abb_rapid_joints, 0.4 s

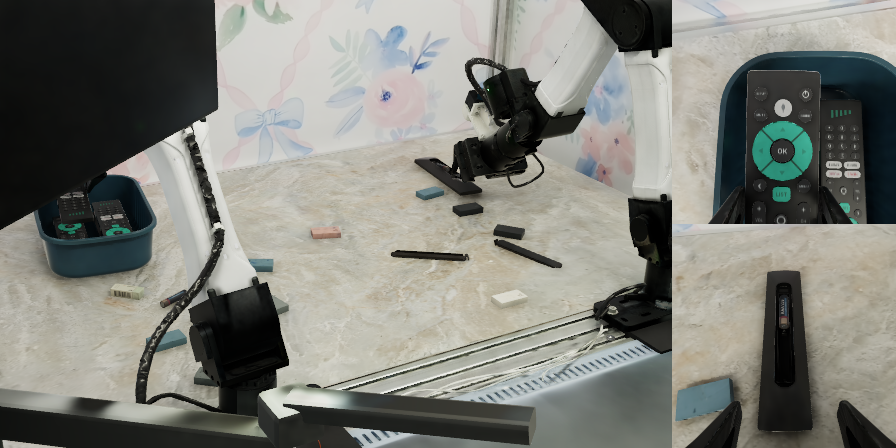R joints 1 105 46 21 5 4, 457 -316 44, 78 -9 -61, -11 -99 0, 64. L joints 7 125 105 -38 6 12, 550 346 99, 53 -5 -85, -13 -99 -3, 44. Camera -829 658 639, 80 -44 -40, -48 -88 1
T_ROB_R: MoveAbsJ [0.9,105.1,46.0,21.4,5.3,4.3], vmax, fine, tool0;
T_ROB_R: g_MoveTo 64.4;
T_ROB_L: MoveAbsJ [6.6,124.8,104.9,-37.8,5.8,12.5], vmax, fine, tool0;
T_ROB_L: g_MoveTo 43.8;

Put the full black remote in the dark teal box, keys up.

T_ROB_R: MoveAbsJ [1.4,107.9,44.7,25.4,5.6,4.7], vmax, fine, tool0;
T_ROB_R: g_MoveTo 64.8;
T_ROB_L: MoveAbsJ [6.5,127.4,105.9,-38.0,5.6,12.1], vmax, fine, tool0;
T_ROB_L: g_MoveTo 29.1;
